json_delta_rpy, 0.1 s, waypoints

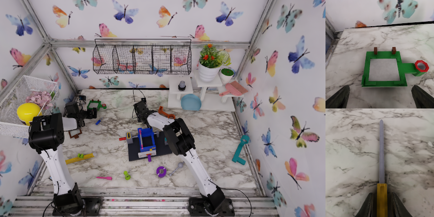R 529 32 15, 68 10 -73, 15 -99 0, 26. L 549 400 51, 87 -1 -49, -4 -100 -5, 95. Camera -125 -75 881, 63 -1 -77, 0 -100 1

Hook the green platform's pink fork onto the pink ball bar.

{"right": {"position": {"x": 0.3, "y": 0.1, "z": 0.8}, "rotation": {"roll": 0.1, "pitch": 0.2, "yaw": 0.1}, "grip": 0.28}, "left": {"position": {"x": 15.4, "y": -3.2, "z": -17.6}, "rotation": {"roll": 0.0, "pitch": 0.7, "yaw": -0.4}, "grip": 1.00}}
